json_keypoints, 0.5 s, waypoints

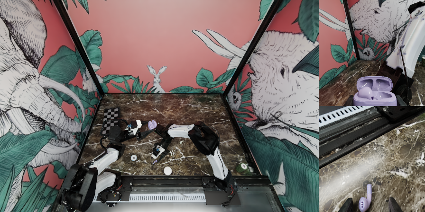R 139 70 19, -64 48 -60, 59 81 2, 42. L 248 103 249, 35 -93 10, -92 -36 -16, 49. Camera -126 53 887, 63 -1 -77, 0 -100 0
{"right": {"points": [215.7, 12.5, 90.6, 120.4, 44.9, 18.2, 157.0, 95.2, 19.2]}, "left": {"points": [206.9, 214.6, 236.8, 216.6, 90.2, 243.1, 280.1, 114.9, 254.2]}}

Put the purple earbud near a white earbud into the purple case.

{"right": {"points": [212.4, 7.5, 83.5, 116.2, 39.0, 11.8, 153.7, 89.2, 10.9]}, "left": {"points": [206.6, 214.6, 237.9, 221.5, 92.2, 244.1, 275.1, 113.0, 253.4]}}
